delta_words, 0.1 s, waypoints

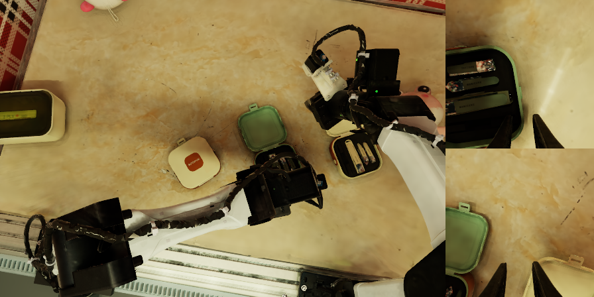R 212 662 233, -28 88 39, 82 1 58, 27. L 125 719 28, 31 95 7, 22 0 -98, 21. Camera 750, 0 98 18, 100 0 0

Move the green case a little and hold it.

R left 1 down 1 ccw 1 close 1 L right 1 down 5 tipaway 0 open 1
